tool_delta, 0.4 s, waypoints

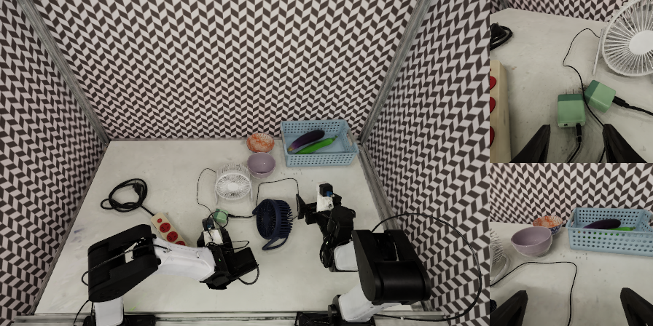R 214 758 482, -20 20 96, 98 0 20, 95. L -117 814 376, -27 41 87, 95 -4 31, 54. Camera 875, -1 77 64, 100 1 0

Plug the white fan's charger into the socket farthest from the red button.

R500500500 L493501496505504503499
